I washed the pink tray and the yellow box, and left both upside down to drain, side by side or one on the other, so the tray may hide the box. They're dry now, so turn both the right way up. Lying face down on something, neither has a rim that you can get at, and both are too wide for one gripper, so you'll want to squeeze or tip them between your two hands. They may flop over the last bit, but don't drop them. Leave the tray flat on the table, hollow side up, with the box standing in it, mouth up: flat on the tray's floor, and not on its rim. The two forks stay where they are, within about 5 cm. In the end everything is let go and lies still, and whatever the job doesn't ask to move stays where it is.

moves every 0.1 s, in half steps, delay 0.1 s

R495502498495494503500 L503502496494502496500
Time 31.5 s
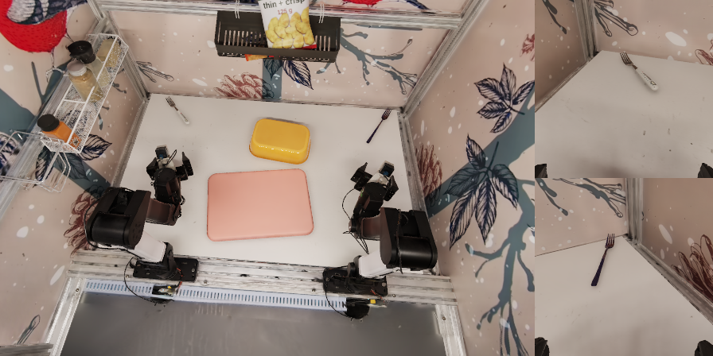C564 R604718368547519586587507451088 L422720382475523594597502525088

R490502498489490505500 L505502493488506495500
R475504494481480511493 L514504482481512489493
R461504493474474515493 L523504475474516484493
R444514490466466521489 L529514464465518479490
R433528486456462524493 L534526456457522476493
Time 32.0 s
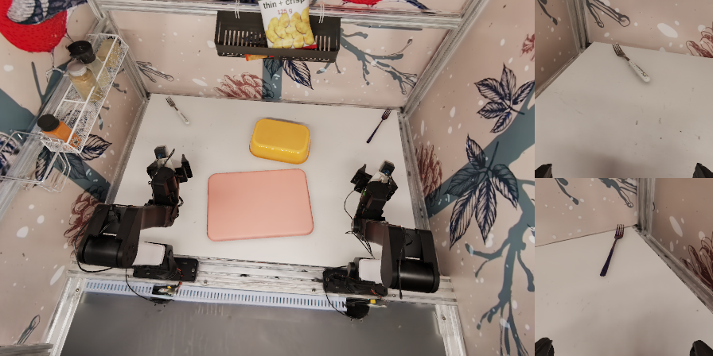C564 R601716366539527588590507458081 L424719379481530594598500520080

R421544479446458526489 L542538446447524475489
R411552472441454529493 L547546437442526473493
R395556463434450533488 L555550422434530470488
R379554457431444536491 L561550410430532465491
R364554449427438538486 L568554398426534463486
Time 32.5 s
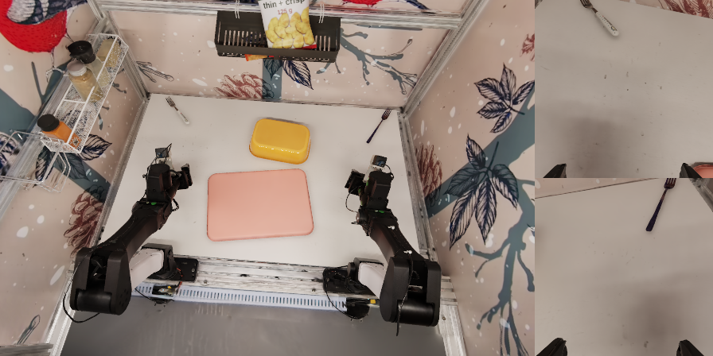C564 R588720365511555583597512479064 L432721370501554584599488506063

R360556442424436540490 L575554390422536460491
R357564436422434541494 L580556385422538458495
R358564434422432541500 L580552387423538457500
R378556437435440536500 L572550402433532464500
R395544445446448531500 L564544417444528467500
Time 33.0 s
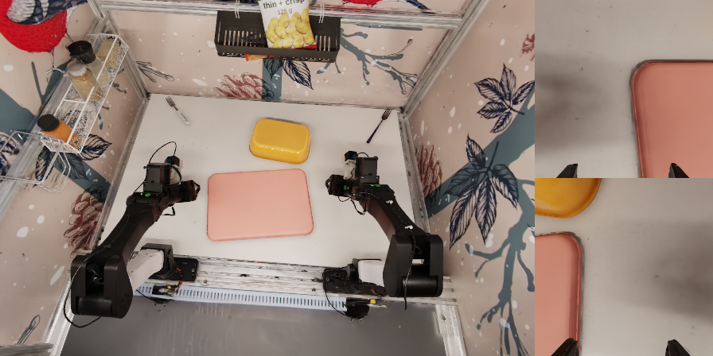C564 R564730359470583548595531506052 L444730353531581550594467496052

R422532454461462526500 L550532442461522475500
R439524467472470520500 L542522464474518479500
R460514477483478515500 L532510480486514485500
R470508484488482512500 L525506488492512488500
R478498491494488510500 L519500493496510491500
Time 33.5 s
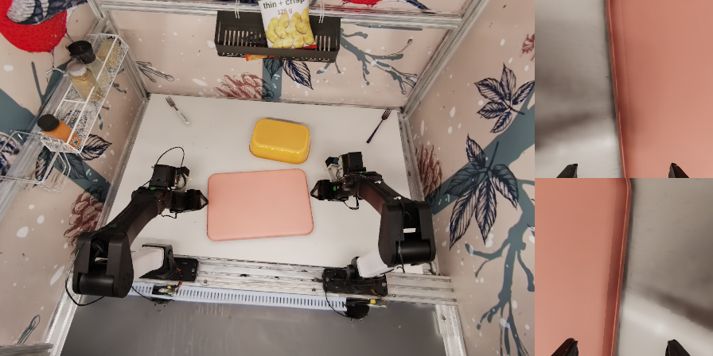C564 R553738353454586521589544514052 L450738344544586527589455497052

R481494494497490508500 L515496495498508492500
R484492495498492505500 L513494496499506494500
R486492494498492505500 L512494497500506496500
R486492494498492505500 L510494497500506496500
R486492494498492505500 L510494497500506496500
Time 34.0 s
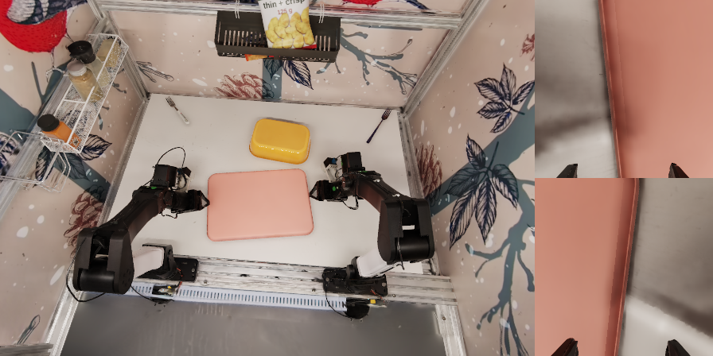C564 R552739353452585520587546516052 L451738344546585525588453496052

R488494495497494504500 L508494498
R493496495 L505496497
R497500495 L504496498
hold
hold
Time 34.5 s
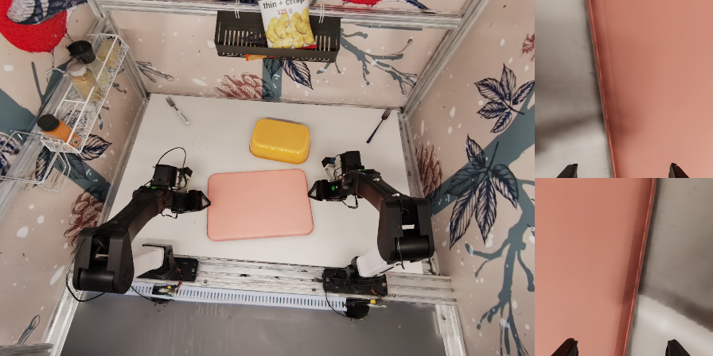C564 R550738352449585517586548518052 L452738343548584524587452494052

hold
hold
hold
hold
hold
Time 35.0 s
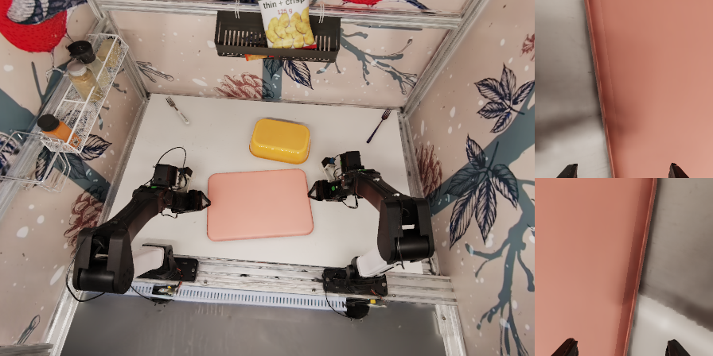C564 R550738352449585517586548518052 L452737343548584524587452494052

hold
R485514501 L511514504
R470528499 L523528506
R469534500 L526534507
R477536498500506500500 L516538505501494502500
R487532502502508499500 L507536505502492504500
R489530505502508499500 L508534507502492504500
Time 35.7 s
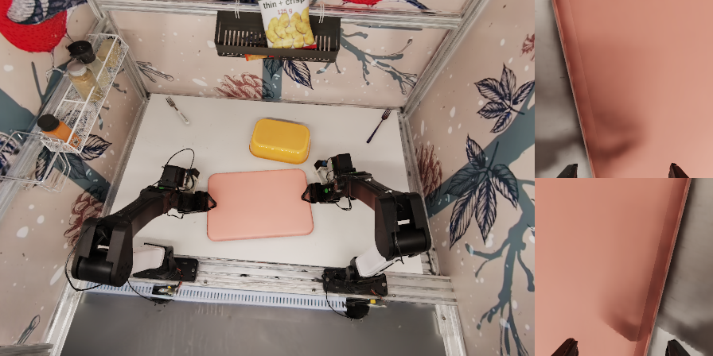C564 R544742351448584515585549520052 L457741343550584522586450491052

R479516503502504504500 L517518507504496498500
R473504500502500508500 L523506506505498493500
R469494495501498511500 L526496507506500490500
R470494493501496511500 L522496505505502488500
R462490490501494515500 L529492504506506486500
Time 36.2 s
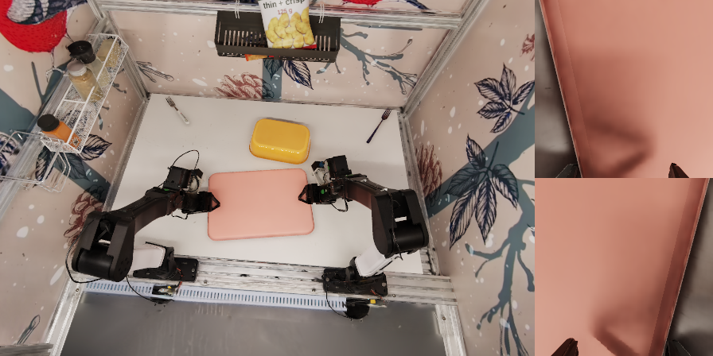C564 R542744352448584516585549520052 L460743344550584523587451492052

R456488488502490517500 L535488503507508483500
R451484486501488520500 L539484503506510481500
R446482484502486521500 L544480503507510479500
R442480482501486524500 L550478502509512478500
R435478481502484526500 L555474504510514475500
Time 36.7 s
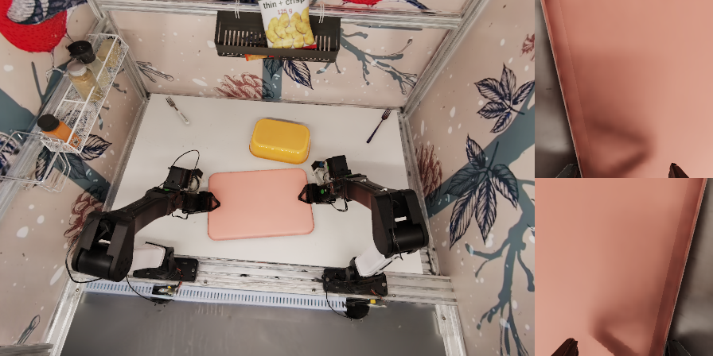C564 R542744352448584517585549519052 L460743345549584523587451493052

R432476480502482528500 L557472503511516472500
R433476482502482528500 L557472503511516472500
R434476479501482529500 L557472503511516472500
R434476479501482529500 L557472503511516472500
R434476479501482529500 L555472504510518471500
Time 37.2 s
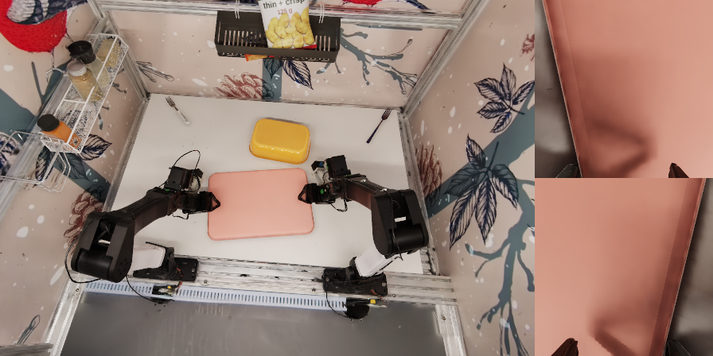C564 R542744352449584517586548519052 L460743345548584524587452493052

R434476479501482529500 L557472503510518471500
R434476479501482529500 L557472503510518471500
R434476479501482529500 L557472503510518471500
R434476479501482529500 L555472504510518471500
R433448482502482530500 L558444505512518470500
R431420482504482531500 L559418507512518470500
R431390482504482531500 L558386505512518470500
R433360486504482531500 L558358509515518468500
R436344500505482533500 L563346525515518468500
R440344505501482533500 L569346531511520468500
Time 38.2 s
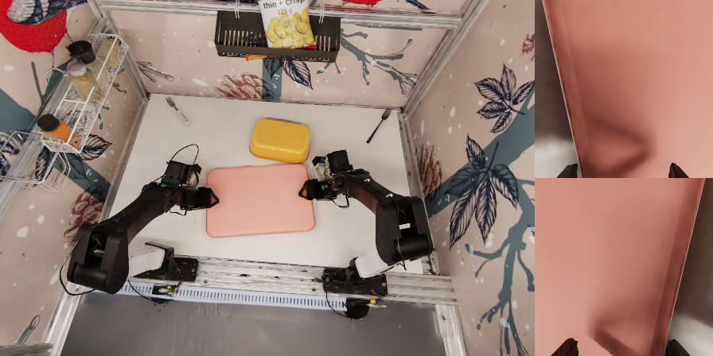C564 R542735354450585518586547519052 L460733345547585524588453493052

R448378526498482532500 L582378558507522468500
R458406545496482533500 L596406582507526468500
R459444562494482534500 L604440598504528467500
R458466569493482535500 L611454604507528468500
R456466573495482536500 L615454606510530466500
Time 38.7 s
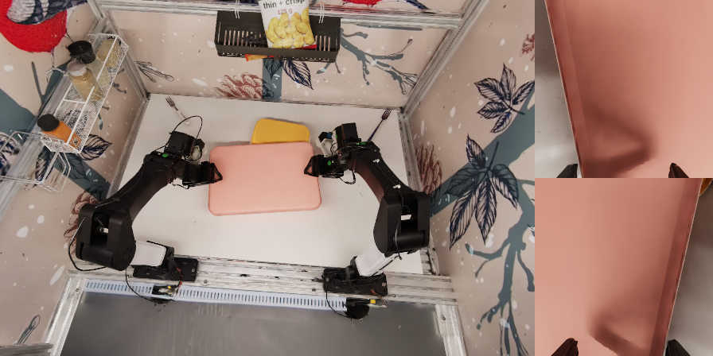C564 R546721368452586520588545517052 L464720361546586523589454493052

R453460577499482538500 L618450609513530463500
R450454580500482540500 L622446612513530463500
R446456580500482540500 L626448607513530463500
R441458576497482539500 L630450601510532462500
R438462573497482539500 L633452595508532462500
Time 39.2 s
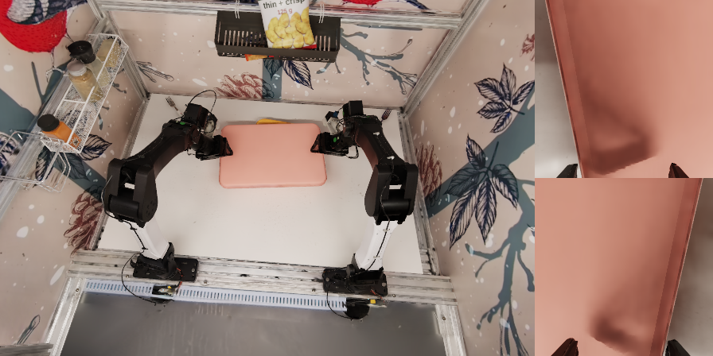C564 R554721391454586522589544515052 L471720387546586522589455490052

R435472567495482540500 L635462590507532463500
R434480566494482538500 L636472582505532464500
R422510532493480539500 L626502543502532463500
R412534498491478540500 L614526506500532464500
R403532470490478538500 L608524474498530465500
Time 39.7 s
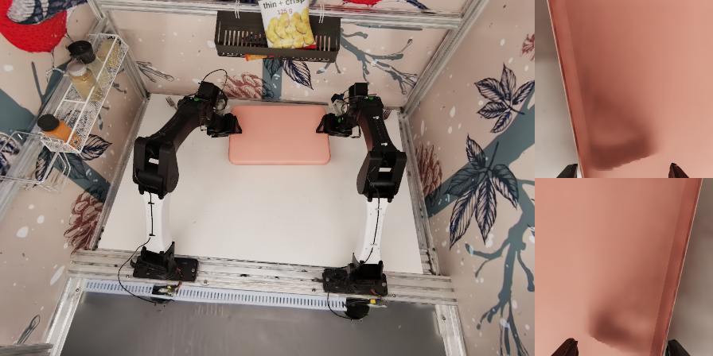C564 R560725411455586525589543513052 L478723409547585523588455487052

R401516471494478538500 L605512473502530463500
R400504478499478538500 L605502478505528464500
R402498481499478538500 L606498479507528463500
R402494481499478538500 L606492479505528464500
R400494478496478538500 L605490478505528464500
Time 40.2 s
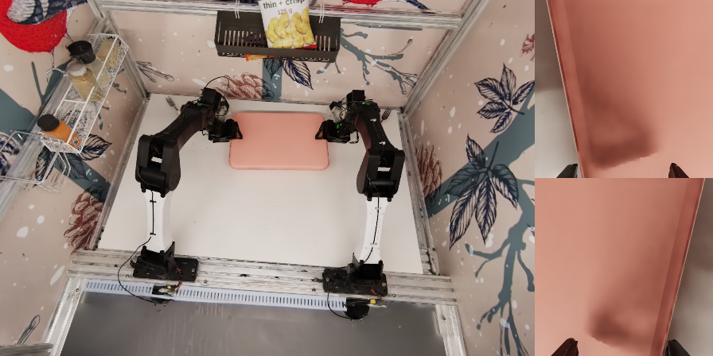C564 R560731409454586522589544511052 L478730408547586520588455488052

R399494476496478538500 L604490476503528465500
R398494474496478538500 L604490476503528465500
R400494473496478538500 L604490476503528465500
R400494473496478538500 L604490476503528465500
R399492471494478538500 L603490474503528465500
R399492471493478537500 L603490474501528466500
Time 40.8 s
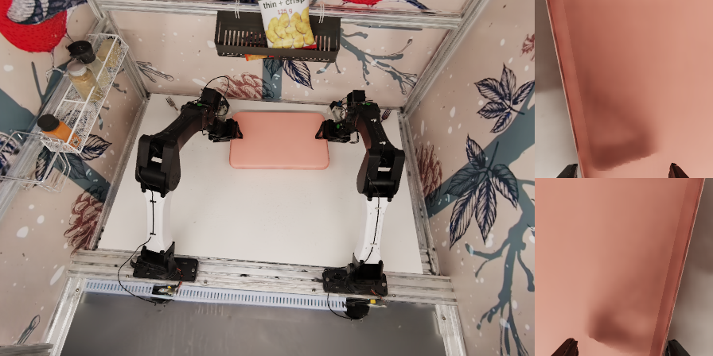C564 R561731410454586523589544512052 L478730408547586521588455487052

R399492471493478537500 L603490474501528466500
R436498478494484529500 L569500482500520473500
R471506485495490522500 L535510490499514480500
R506512490495496516500 L502520495498506487500
R541518493495504507500 L467528501497500495500
R550486493495504503500 L453498501496498495500
R555454495 L446462500
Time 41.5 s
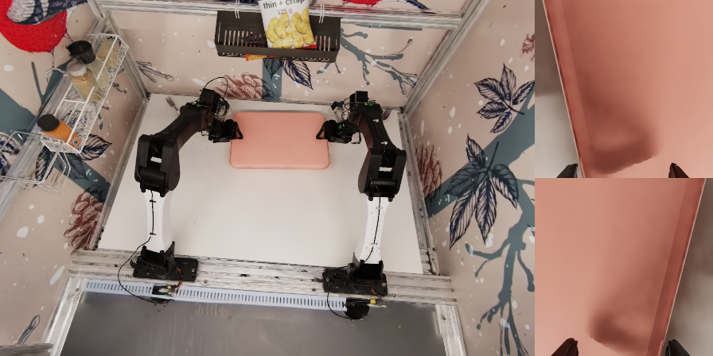C564 R562731409450584522587548513052 L478730408550584520587452485052

R541440493496508493500 L448450499504494503500
R518446482496512487500 L462446496512492505500
R491466460494520478500 L465454484520488510491
R474456448498530472500 L456462479528484515491
R467440451509536469500 L447470483533480517489
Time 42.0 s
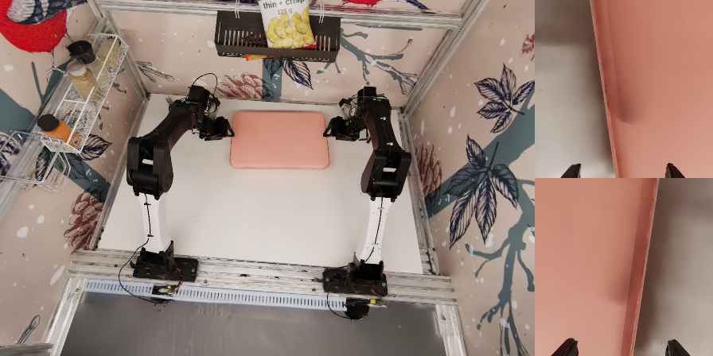C564 R566726406456588520590544506052 L470725406548585523588454487045

R472430469523542469500 L444472494537476517493
R481442480529548472500 L443476501539476516490
R485460483531552476500 L439476503540474518494
R486470485533554481500 L438478506540474518492
R482470486538554486500 L438476506540474518494
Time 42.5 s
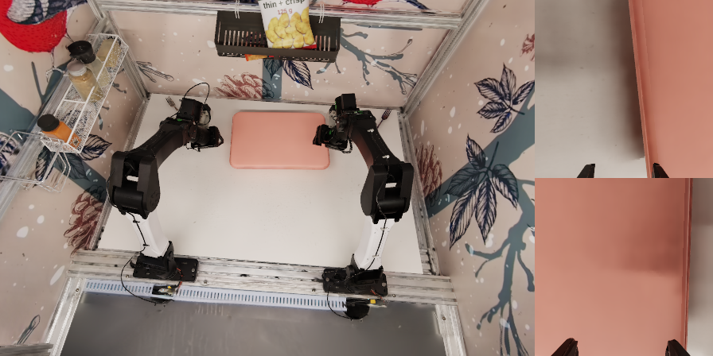C564 R555720394475592531596529493052 L462723399537584540593465488030

R481466489543556492500 L437476504541474516492
R480462492547558497500 L436476502541474516495
R479462493553560503500 L431476500544472516492
R478464491555562508500 L427474500544472516494
R474468488559564516500 L422474500546470517491
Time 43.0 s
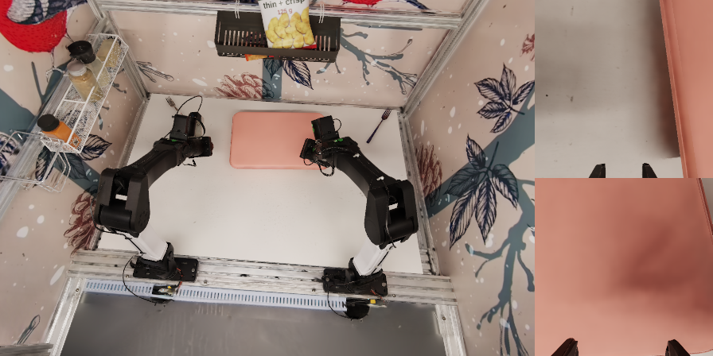C564 R546721384489586550593526475052 L454723394525578557596475491018

R471468487562568523500 L419472498547470519494
R468470485569570535500 L417472494550468520494
R464470482573574544500 L412470492553468521500
R465472484576574556500 L412466492555466522493
R464470486579574566500 L410464493558466523500
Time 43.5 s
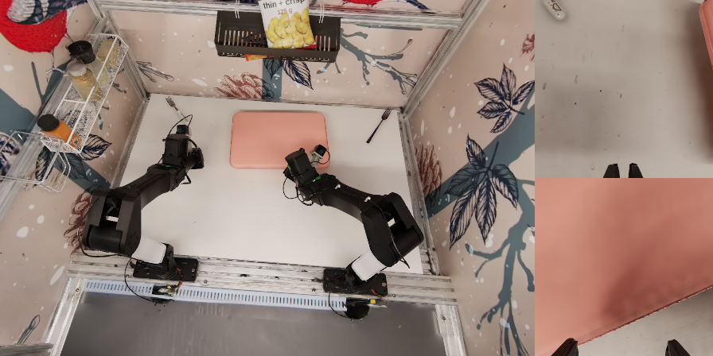C564 R534727373498569572580544460052 L443725388509566574599486500002

R469474491576572574500 L414458493557468521500
R472486489572568578500 L416456492557468521500
R480490492566564581500 L421450494554470520500
R485488492563560583500 L428448493554470518500
R494480501557552579500 L437450493548474516500
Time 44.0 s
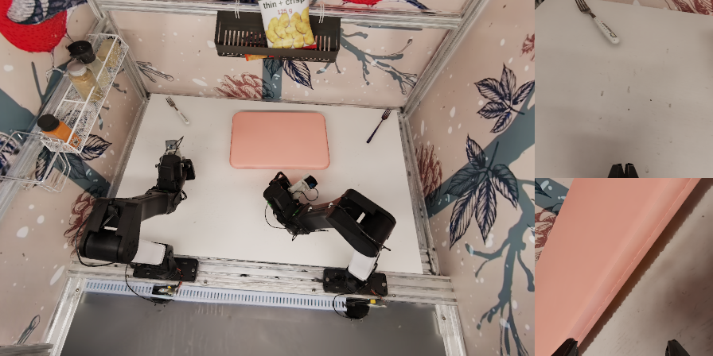C564 R522733367503542591547580462052 L432726383492547588599497510000

R502478504550546571500 L444458494543476515500
R511474508542538562500 L453464494535478512500
R514474511534532552500 L460464495531480509500
R513470514529526541500 L466466494528482506500
R513470514523522533500 L471472494522484505500
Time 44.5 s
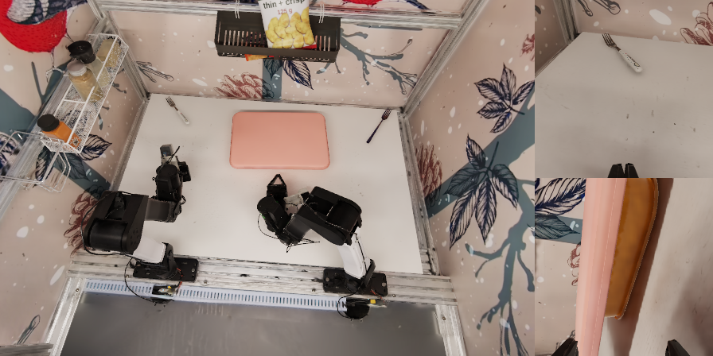C564 R518735367508524597512596475052 L426723383483531593598502518000

R516474510517518525500 L474480493517486503500
R518480505512516516500 L478482491513488503500
R521486503510514511500 L480486490510488502500
R521490501508514507500 L481492489508490503500
R521490501507514505500 L484494490505492502500
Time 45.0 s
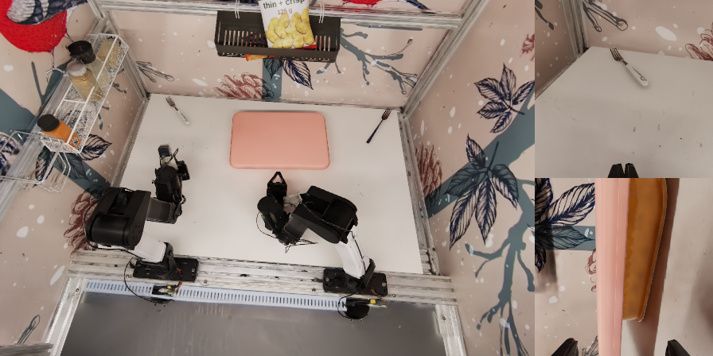C564 R518733368510519598501598481052 L424721383479525595598502521000

R519492502504512505500 L488496495504494500500
R513496500504508503500 L493496499
R507498501 L496498500
hold
L499504498
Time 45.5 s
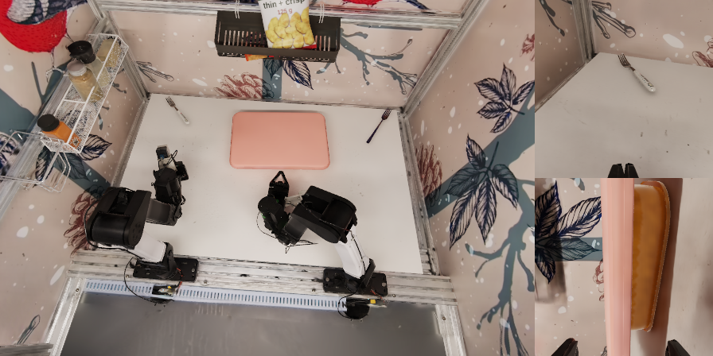C564 R520732368515516598498599484052 L423719382476522595597502524000

L500504500
L500504500
L500504500
L500504500
L502504499
L502504499
L502504499
L502504499
L502504499
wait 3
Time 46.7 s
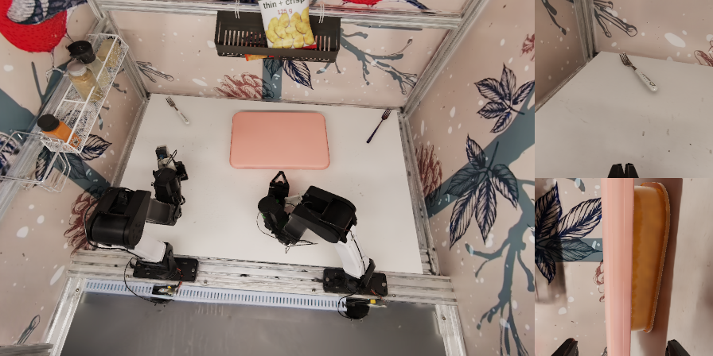C564 R520732368515516598498599484052 L422720382475522594597502525000

hold
R502504528
R502506550
R504506558
R500502555
R494498543
R492496538
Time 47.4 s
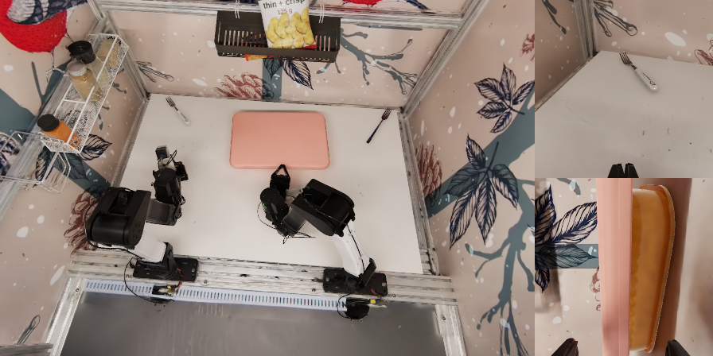C564 R522734377516517597498599483052 L422720382475522594597502525000

R495496531
R496498524
R497498521499496498489
R496498520500496500489
R496498520500498500494
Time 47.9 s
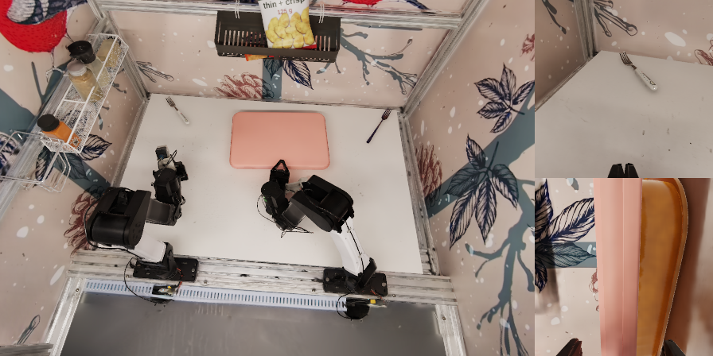C564 R521734382515517597497599483045 L422720382475522594597502525000

R499500521
R498502519
R499500512498498496460
R499500507500498496460
R499502503498498496480
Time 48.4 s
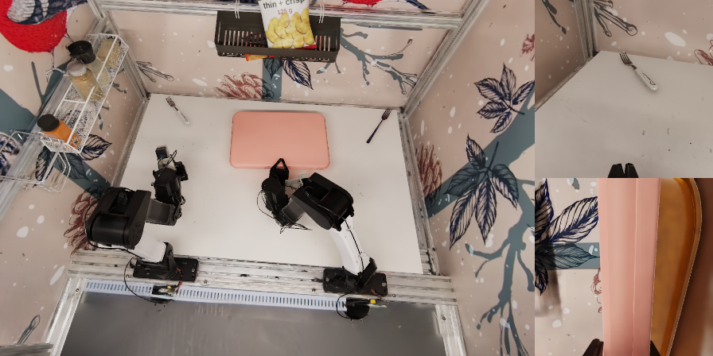C564 R521732385515515598496599485021 L422720382475522594597502525000

R504518498493498495482
R505522496491498495482
R505522496491498495483
R505522496492498497490
R505520496494498496490
R505520496494498496490
R505520496494498496490
R503520496494498496490
R505520496494498496490
R505520496494498496490
R505520496494498496490
R502480499500498500490
R502442499506500504490
R501392497516498501490
R500348496529500499490
